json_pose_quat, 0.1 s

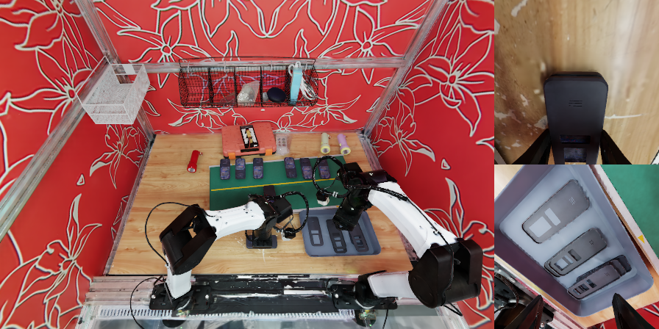R 222 -258 121, -1 0 -100, 81 -59 -1, 69. L 182 28 29, 0 1 -100, -100 0 0, 47. Camera -99 63 864, 61 2 -79, 0 -100 -2
{"right": {"position": [0.222, -0.258, 0.121], "rotation": [0.001, -0.891, -0.454, 0.005], "gripper": 0.069}, "left": {"position": [0.182, 0.028, 0.029], "rotation": [0.002, -0.706, 0.708, 0.002], "gripper": 0.047}}

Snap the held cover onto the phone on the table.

{"right": {"rotation": [0.001, -0.891, -0.454, 0.004], "gripper": 0.070}, "left": {"position": [0.182, 0.028, 0.008], "rotation": [-0.003, -0.701, 0.713, 0.002], "gripper": 0.003}}
